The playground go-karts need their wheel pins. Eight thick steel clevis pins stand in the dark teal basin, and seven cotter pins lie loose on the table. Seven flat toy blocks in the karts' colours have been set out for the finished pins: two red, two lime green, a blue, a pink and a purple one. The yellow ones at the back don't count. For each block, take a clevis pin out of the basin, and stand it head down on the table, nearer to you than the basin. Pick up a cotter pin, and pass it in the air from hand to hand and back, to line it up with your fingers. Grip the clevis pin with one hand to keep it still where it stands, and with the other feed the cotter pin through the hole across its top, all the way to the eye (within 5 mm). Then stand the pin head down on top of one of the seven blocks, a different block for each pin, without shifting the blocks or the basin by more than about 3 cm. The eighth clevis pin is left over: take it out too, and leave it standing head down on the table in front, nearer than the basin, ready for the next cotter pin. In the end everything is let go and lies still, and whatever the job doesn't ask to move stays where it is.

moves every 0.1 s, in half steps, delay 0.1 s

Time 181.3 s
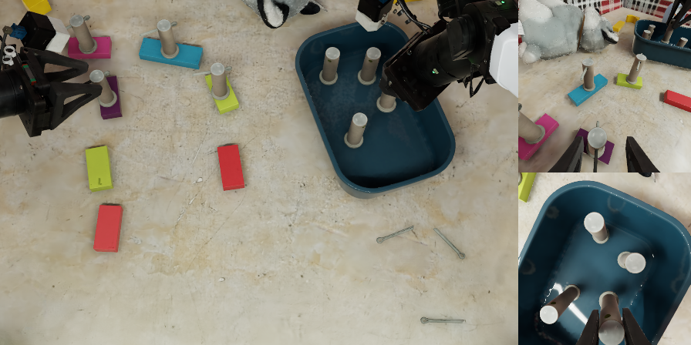C568 R546690361468591527571504571020 L447688360579544543551492414037

R470378472512494503490 L514446376457492467500
R452410450510492501490 L519464370447490464500
R431442417506486501490 L519466370444488461500
R416456403504484502490 L519464372446486460500
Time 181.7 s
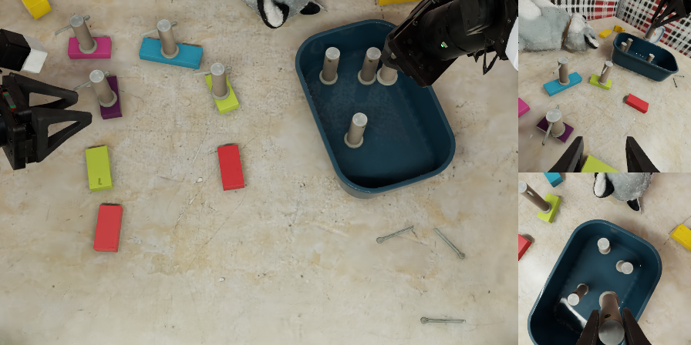C568 R542676359466589531568501573020 L448680342582541539552471420037

R415464399504484500490 L520460374451486462500
R418466405506486499490 L520462374453488464500
R420464410510488501490 L519464390463490471500
R421464416512488503490 L516468400472492474500
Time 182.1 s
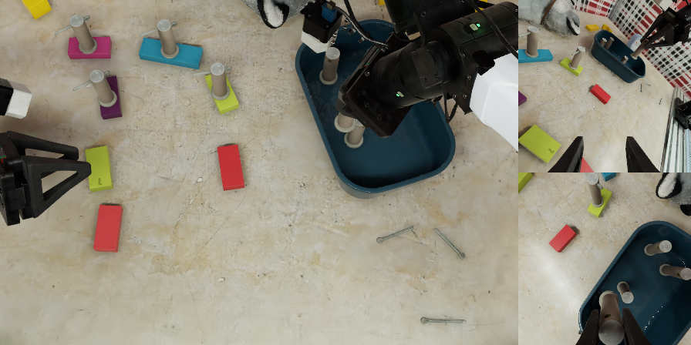C568 R527675342463590523558503581020 L451676323585537537552447433037

R417466425514488505490 L512474427480494482500
R414468431517488507490 L508478447487496485500
R414486433517488509490 L505484469491498489500
R418500433515490509490 L504488480493498491500
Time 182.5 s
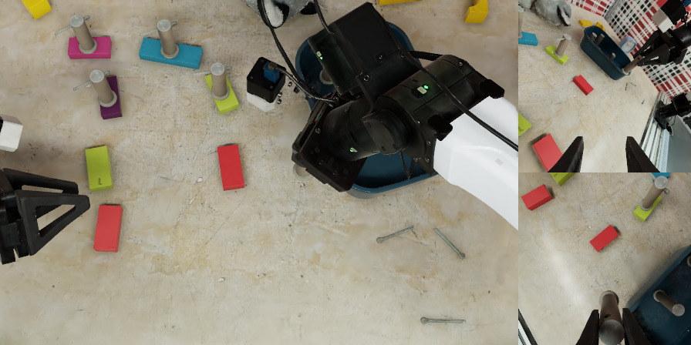C568 R513676326461590519548503588020 L452673313586535537550438439037

R418510435515492509490 L503490486497500492500
R414512437515492511490 L501488490499500494500
R409512439515492515490 L501488492
R407516440515492517490 L501488494
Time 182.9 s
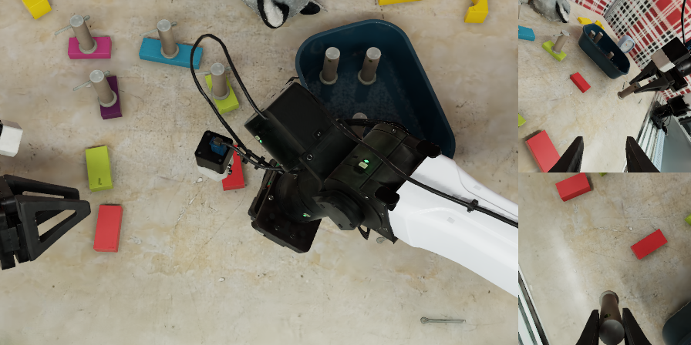C568 R501684311460590514538503592020 L453673312587534536550436441037

R422530454513496513490 L502488496
R439546467511498509490 L500492496
R463546491509504507490 L500496498
R476538506509506507490
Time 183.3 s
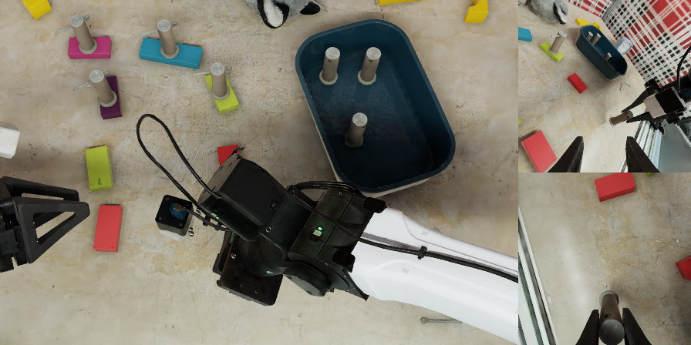C568 R492693300458590512531502595020 L453672311587532536548435441037

R479516516511506509490
R478504520511506509490
R481498518511506509490
R485500513509504507490
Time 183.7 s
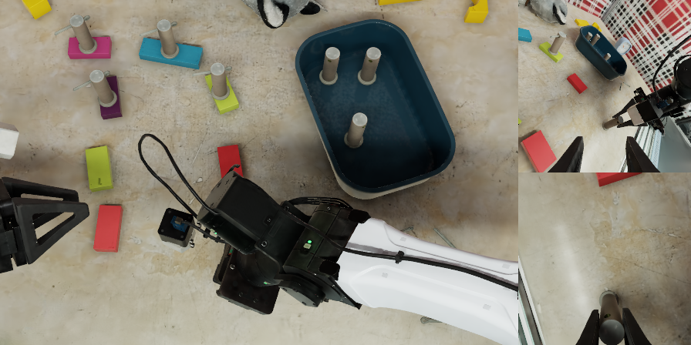C568 R492700300458590512532502595020 L453672311588532536548435441037

R489500511506504505490
R495498508506504501490
R497498506504504502490
R499498506504504500490
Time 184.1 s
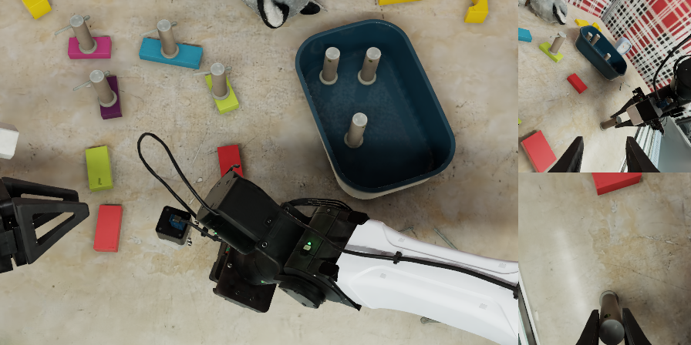C568 R490700300456589514532501595020 L453672311588532536548435441037

R499498506504504500490
R498498504
R498498504
R498498504
R496498502
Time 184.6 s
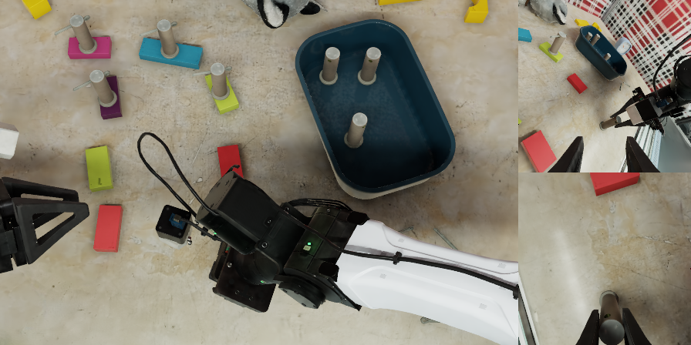C568 R490700301456589514533501594020 L453672311588532536548435441037

hold
hold
hold
hold
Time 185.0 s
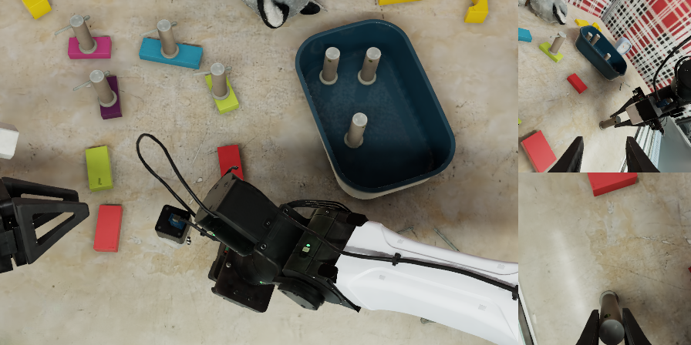C568 R490700301456589516534500594020 L453672311588532536548435441037

R498498500500500502514 L498498502500500500477
R498498500500500502513 L500500502500500500477
R498498500500500502512 L500500502500500500487
hold
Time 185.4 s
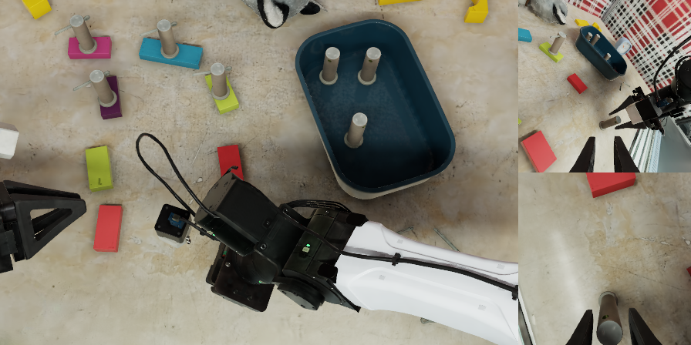C568 R490700301456588516534500594031 L453672311588532536548435441016

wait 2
R508494495498500496500
R513486491496500494500
R515466491497498492500
R511446493499496494500
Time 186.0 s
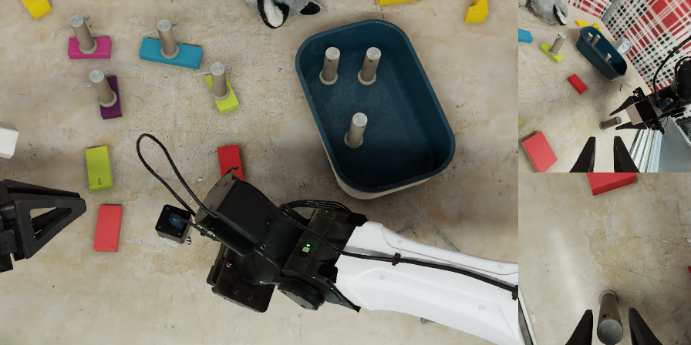C568 R491700301457589515534500594031 L453672311587532536548436441015

R524430494504494496500
R544424492508492495500
R587448481509486485500
R620476474506482477500
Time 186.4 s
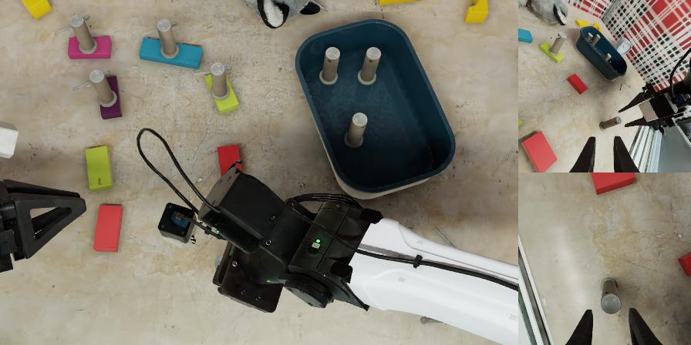C568 R494693299459590515532499595031 L453672311587532536548435441015

R649506463503478466500
R661520460501476460500
R657518459499470460500
R653516459495468462500
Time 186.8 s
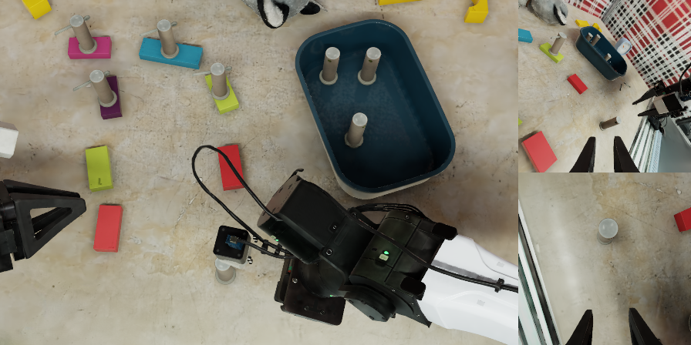C568 R513692295469594514523493597031 L453672311587532536548435441015

R651516459493466464500
R649516459489464467500
R645524460488466473500
R641530462488470477500
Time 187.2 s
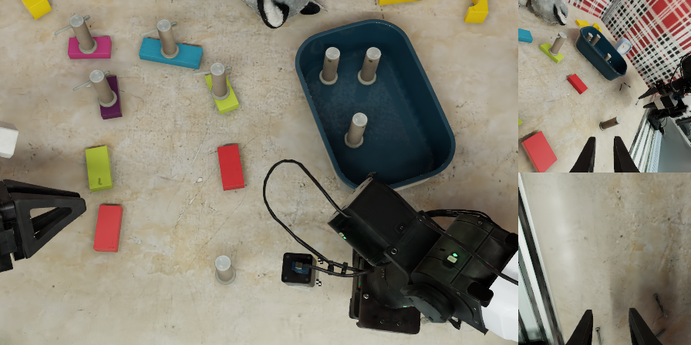C568 R535695291482598510511492599031 L453672311587532536548435441015

R623540458487476483500
R603542457485482487500
R571534462487486491500
R549524468490490497500
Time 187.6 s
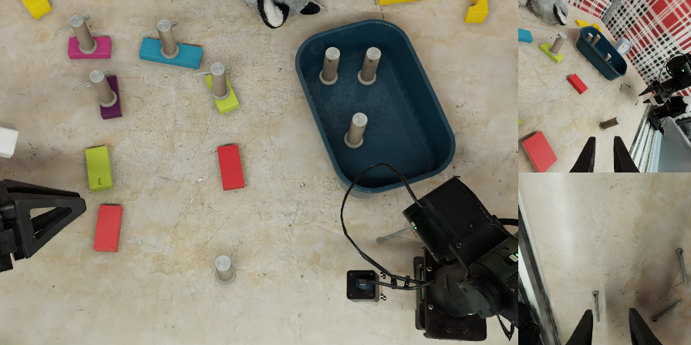C568 R554702289490599506506495600031 L453672311587532536548435441015

R524510474492490499500
R514502481494492501500
R504498482492494501500
R504498482492496501500
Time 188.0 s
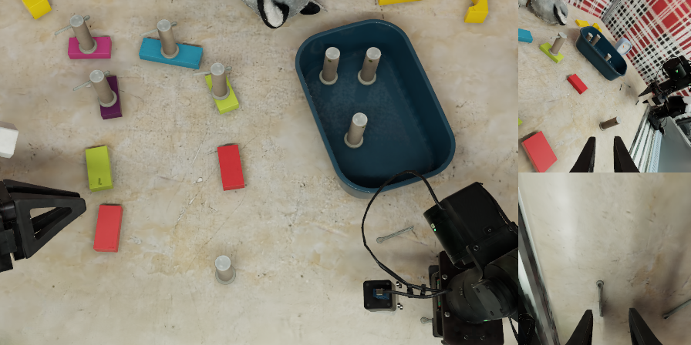C568 R558704287491600505503496600031 L453672311587532536548435441015

R504498482492496501500
R504498482492496501500
R505498484494498501500
R503498488
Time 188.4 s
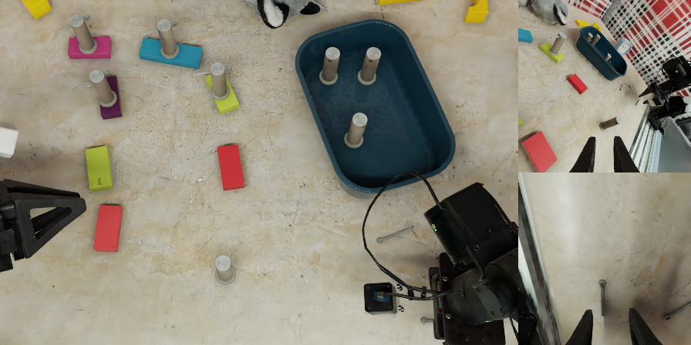C568 R558704286491600503502497600031 L453672311587532536548435441015

R501498492
R501500494
hold
hold
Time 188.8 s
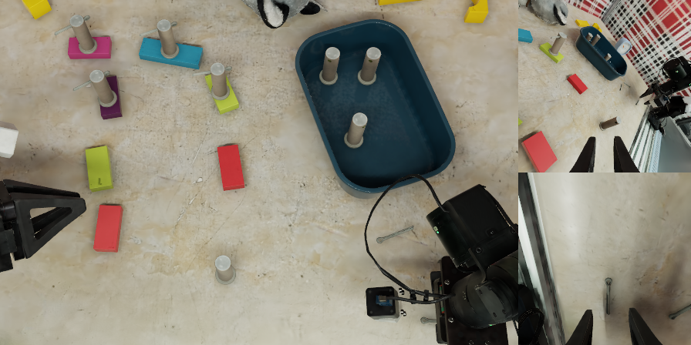C568 R558704285491600501501499600031 L453672311587532536548435441015

hold
hold
R495508508502502502489
R489514515506502503489
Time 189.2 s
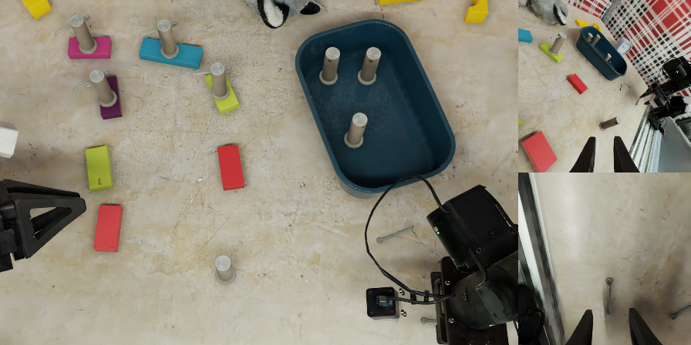C568 R558704285491600501501499600030 L453672311587532536548435441015

R489528511504502504493
R490540505502502502500
R492538505
R493528507
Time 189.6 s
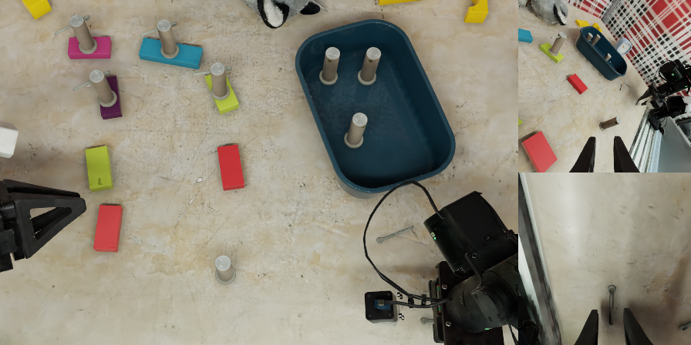C568 R559708284491600500502500600022 L453672311587532536548435441015

R489516513504502502500
R491512511
R491508509
R493506507
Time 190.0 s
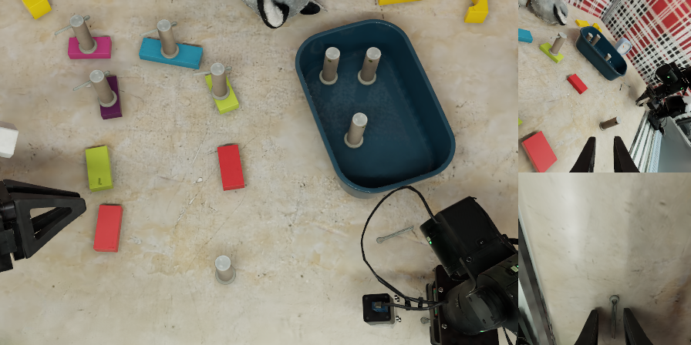C568 R558711284491600500503500600022 L453672311587532536548435441015

R493504507
R495502506
R495502506
R495502506
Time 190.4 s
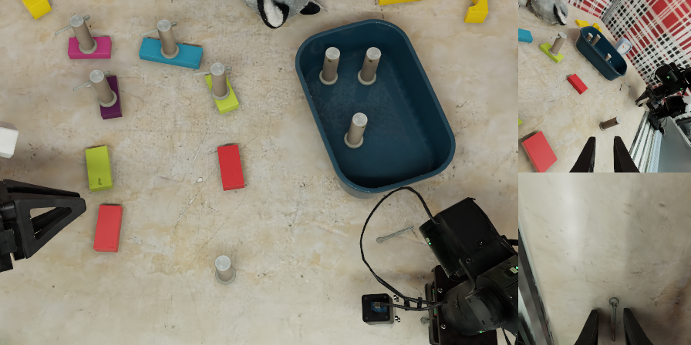C568 R558712284491600501503500600022 L453672311587532536548435441015

R496502504
R498500504
hold
hold
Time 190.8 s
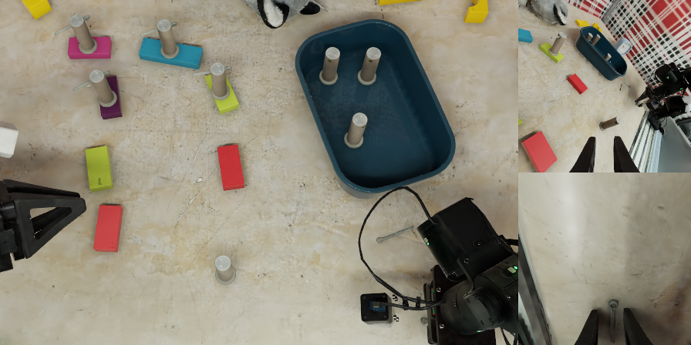C568 R558712284491600501503499600022 L453672311587532536548435441015

R500502502500500500479
R500502502500500500479
R500502502500500500492
hold
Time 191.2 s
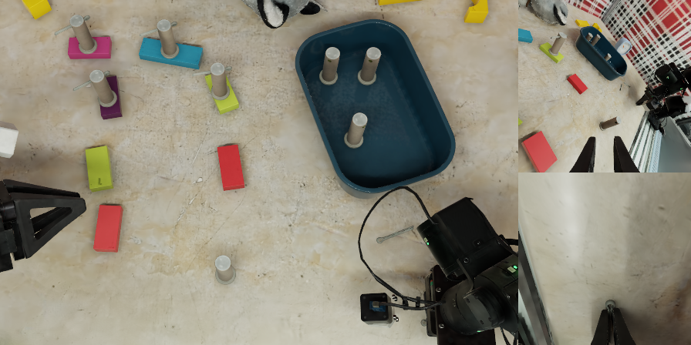C568 R558712284491600500503500600003 L453672311587532536548435441015

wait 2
R507490491496504496498
R514480481491506493498
R513450487496522494498
R510422497501536494498
R496398520516558501498
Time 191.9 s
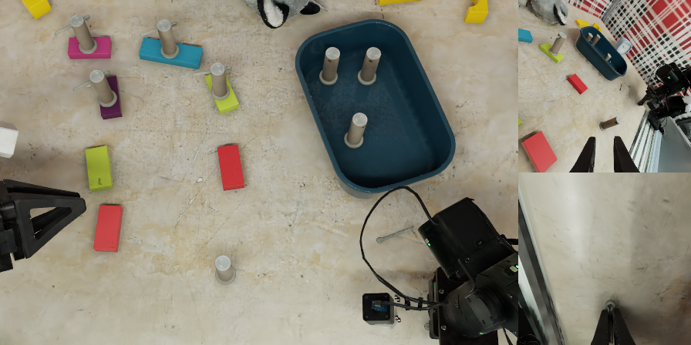C568 R558709283492600499508502600003 L453672311587532536548435441015

R486392527522574504498
R472406530523588510498
R459420538523596516498
R449442542520602522498
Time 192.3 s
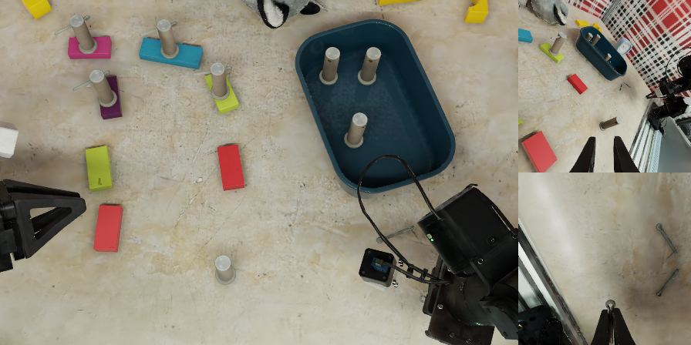C568 R553694288488598514538491592003 L453672311587532536548435441015

R444452549521606530498
R439460557523610540498
R433458564526610548498
R429454568525610556498
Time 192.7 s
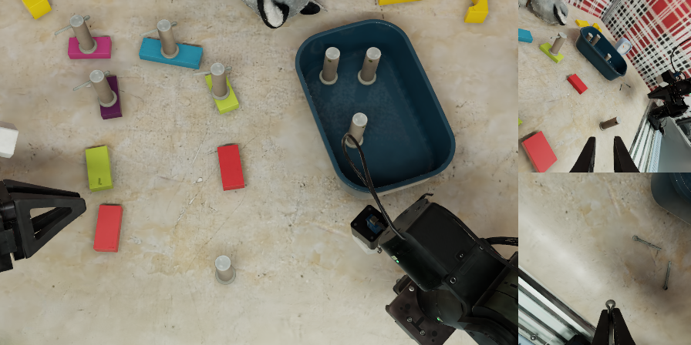C568 R544690291487596525575493566003 L453672311587532536548435441015

R426450570523608564498
R422446571520606573498 L503498512498492500500
R420444571519604579498 L506498524496486502500
R420444571515600583498 L529504516496480504500
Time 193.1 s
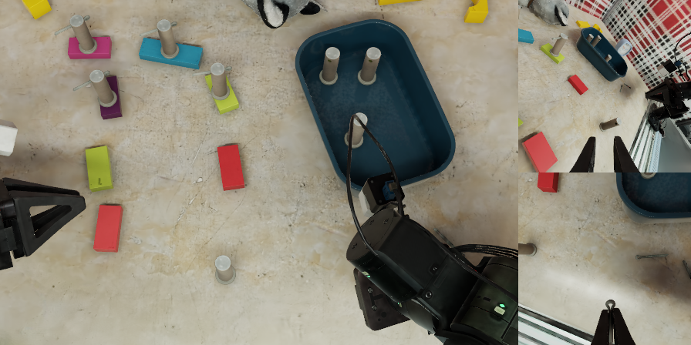C568 R534687297479589539596512524003 L453671312587532538549435442015

R420444571511598587498 L550514504496476504500
R419444569506594590498 L583516487500478500500
R419446569502590592498 L601508487506476496500
R421452567499582588498 L621500478507482489500
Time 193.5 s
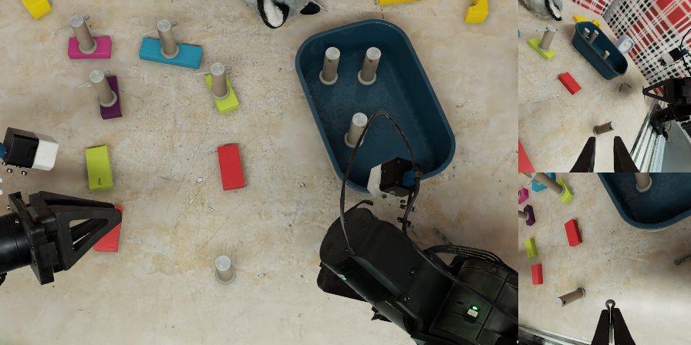C568 R522684303469580552587546482003 L465674307586535538551438441015

R419452565497576585498 L628494475509486483500
R422456549500560570498 L612498493503486486500
R423456535501548558498 L591508512499484490500
R434450522506532544498 L555508537498478494500
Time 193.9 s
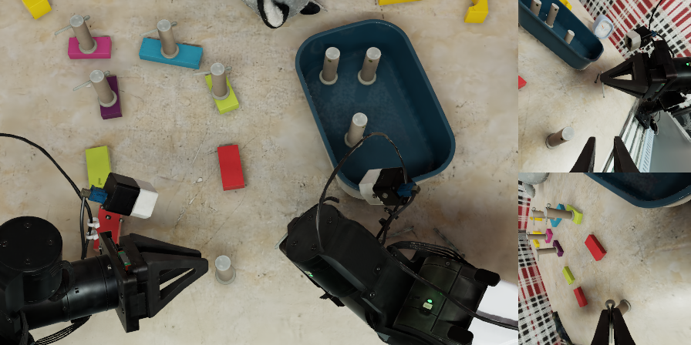C568 R512684308463573558558567454003 L488677295590533528544437436015

R445446515509522531498 L532498543503478494500
R467450517512516521498 L513476541509480489500
R482456520511512515498 L509462533513486487500
R492462523511510511498 L506466524511490489500
